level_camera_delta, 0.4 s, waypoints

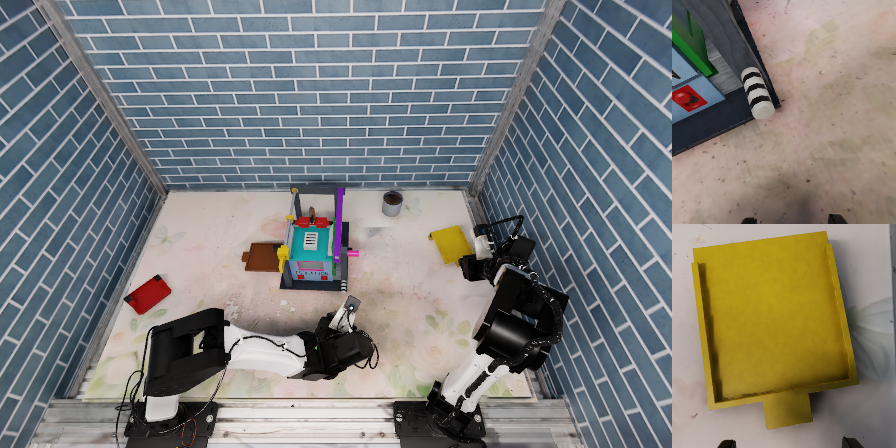R 379 812 511, -11 71 70, 99 0 15, 50. L 0 827 347, 17 55 82, 90 26 -36, 34. Camera 875, -1 78 63, 100 2 0

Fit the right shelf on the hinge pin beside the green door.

R499491511506497500501 L502494507516485484499
